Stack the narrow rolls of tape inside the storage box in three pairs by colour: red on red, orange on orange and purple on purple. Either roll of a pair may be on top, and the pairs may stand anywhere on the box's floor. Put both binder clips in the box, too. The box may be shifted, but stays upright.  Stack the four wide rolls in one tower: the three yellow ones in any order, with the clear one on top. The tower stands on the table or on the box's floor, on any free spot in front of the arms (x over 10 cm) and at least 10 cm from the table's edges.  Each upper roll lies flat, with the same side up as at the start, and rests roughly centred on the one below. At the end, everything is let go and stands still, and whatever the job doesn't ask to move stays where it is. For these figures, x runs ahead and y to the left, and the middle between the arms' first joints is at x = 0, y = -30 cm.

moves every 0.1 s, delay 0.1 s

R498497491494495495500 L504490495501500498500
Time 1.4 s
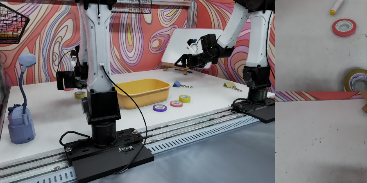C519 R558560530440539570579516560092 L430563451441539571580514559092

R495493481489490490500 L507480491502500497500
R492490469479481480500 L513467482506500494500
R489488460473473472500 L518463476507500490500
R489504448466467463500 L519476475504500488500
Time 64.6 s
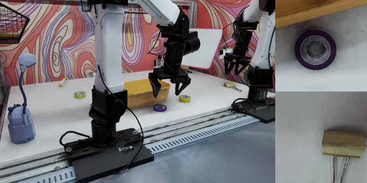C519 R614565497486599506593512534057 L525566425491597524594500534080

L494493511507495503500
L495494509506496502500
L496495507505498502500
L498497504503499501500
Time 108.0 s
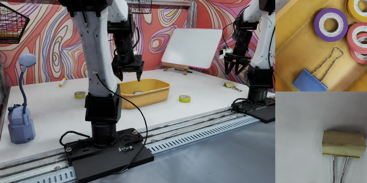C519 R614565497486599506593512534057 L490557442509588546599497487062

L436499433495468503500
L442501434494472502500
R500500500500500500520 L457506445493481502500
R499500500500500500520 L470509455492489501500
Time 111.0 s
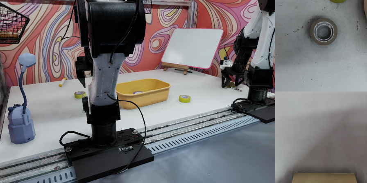C519 R616582503491594532596500530076 L464554415488590542596500529062

R502511495
R502511494496501499500
R502511493496501498500
R502511493495501498500
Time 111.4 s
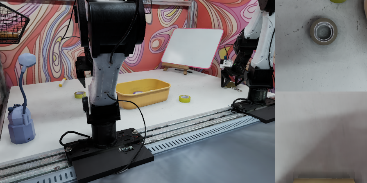C519 R616582504490593534596500529076 L464554415488590542596500529062

R502511493495501498500
R503511493495501498500
R503511493495501498500
R503511493495501498465
R503511493495501498465
R503511492495501498481
R503511492495501498493
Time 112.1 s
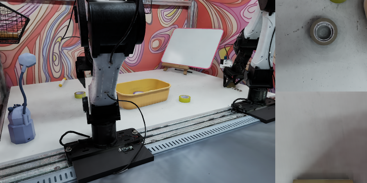C519 R616582505490593535596500530050 L464554415488590542596500529062

R503511492495501498493
R503511492495501498493
R502494496496501499490
R501476500497501500490
R493461498498499500490
R484447498500498500490
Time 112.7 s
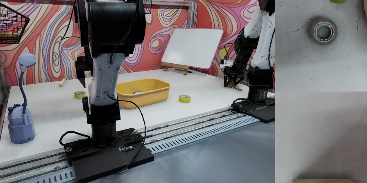C519 R616580503490594531596500529049 L464554415488590542596500529062

R461452489501496500490
R441464478498494500490
R429479468496494501490
R429484468496497500490
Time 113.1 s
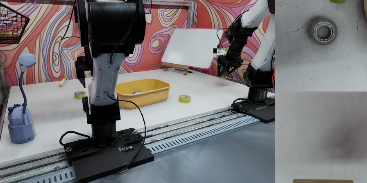C519 R602567500487594533592499539049 L464554415488590542596500529062

R431486472498499500490
R431486476500501500490
R431484480501501500490
R429485482501501500490
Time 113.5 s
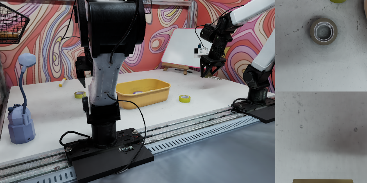C519 R578565488484595526585500552049 L464554415488590542596500529062

R428486483502500500490
R427486483503500501490
R426487482503499501490
R424488481502498501490
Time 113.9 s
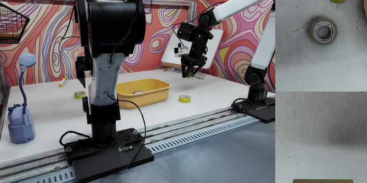C519 R554563479484596524580499560049 L464554415488590542596500529062

R423489480502497501490
R423490479502496501490
R424492478502495501490
R424493477502495500490
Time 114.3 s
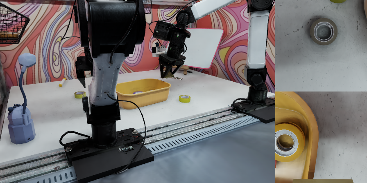C519 R528561471481596523575499566049 L464554415488590542596500529062

R424494476502495500490
R425496475501495499490
R432497476501495498490
R438498477501496498490
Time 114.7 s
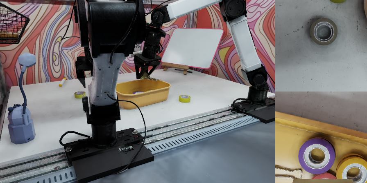C519 R501560462478595521569500572049 L464554415488590541596500529062

R457499482501498497490
R471500486501499496490
R490501493501500496490
R500501497501501496490
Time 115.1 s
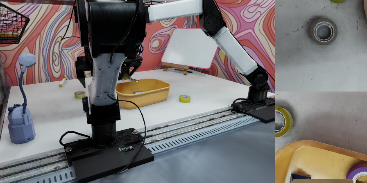C519 R484559456476595520566501575049 L464554415488590541596500529062

R505502499502501496490
R502501499
hold
R497500499
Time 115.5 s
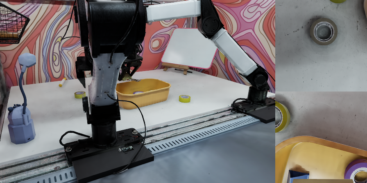C519 R485559456480596520566498575049 L464554415488590541596500529062

R497501499
R498501499
hold
hold
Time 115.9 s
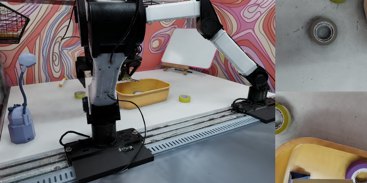C519 R485559456480596522566497575049 L464554415488590542596500529062

hold
hold
R493510502500504504490
R487522504500509507490
R490539504500508506490
